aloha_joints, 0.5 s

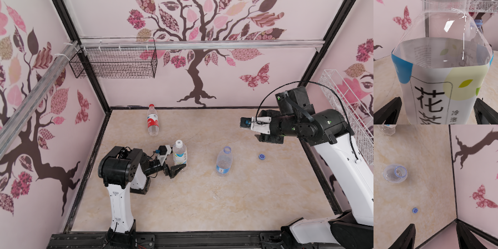R joints 24 78 103 -74 0 -65, 296 -179 351, 60 25 -76, 80 -13 59, 55. L joints -9 118 26 88 57 1, 334 113 94, 41 -91 -4, -91 -41 2, 92. Camera -137 74 874, 65 0 -76, -1 -100 -1
[-0.157, 2.068, 0.459, 1.537, 1.002, 0.025, 0.99, 0.412, 1.369, 1.791, -1.286, 0.007, -1.127, 0.59]

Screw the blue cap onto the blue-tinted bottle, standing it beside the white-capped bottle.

[-0.002, 1.931, 0.361, 1.476, 1.142, 0.065, 1.00, 0.345, 1.405, 1.740, -1.294, -0.028, -1.236, 0.60]
